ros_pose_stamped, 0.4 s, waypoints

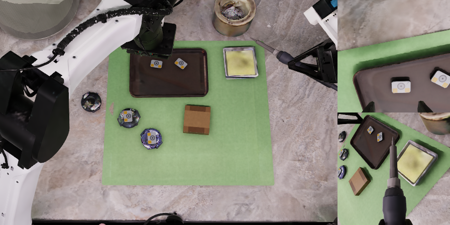R 350 -240 124, 18 76 -63, 60 -59 -54, 18. L 411 47 67, 19 -4 -98, -18 -98 1, 44. Camera 0 5 859, 32 1 -95, 0 -100 -1
right_pose: {position: {x: 0.3501, y: -0.2396, z: 0.1244}, orientation: {x: -0.865, y: -0.255, z: -0.213, w: 0.376}}
right_gripper: {position: 0.0180}
left_pose: {position: {x: 0.4112, y: 0.0474, z: 0.0669}, orientation: {x: 0.991, y: -0.088, z: 0.095, w: 0.013}}
left_gripper: {position: 0.0436}

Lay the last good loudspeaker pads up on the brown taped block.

right_pose: {position: {x: 0.3500, y: -0.2394, z: 0.1246}, orientation: {x: -0.864, y: -0.256, z: -0.214, w: 0.377}}
right_gripper: {position: 0.0000}
left_pose: {position: {x: 0.4019, y: 0.0452, z: 0.0431}, orientation: {x: 0.995, y: -0.081, z: 0.060, w: 0.002}}
left_gripper: {position: 0.0437}
